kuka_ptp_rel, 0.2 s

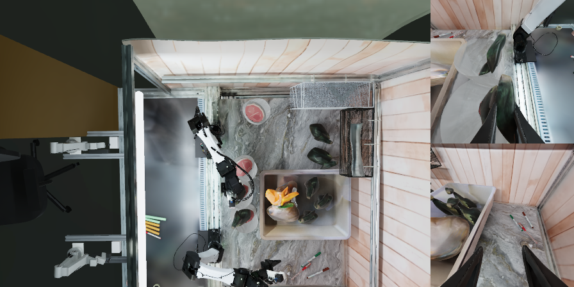R joints -17 58 51 -21 -23 -13, 339 -337 260, 88 16 -44, 17 -99 -1, 60. L joints -60 58 52 -36 21 19, 98 15 218, 4 -78 -63, -100 -3 -2, 23. Camera 44 358 2020, -1 -3 -100, 100 -2 -1

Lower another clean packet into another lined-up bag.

R: GRIP(60.0)
L: PTP_REL {A1 -0.35, A2 0.05, A3 0.16, A4 0.16, A5 -0.19, A6 -0.20}
L: GRIP(0.0)
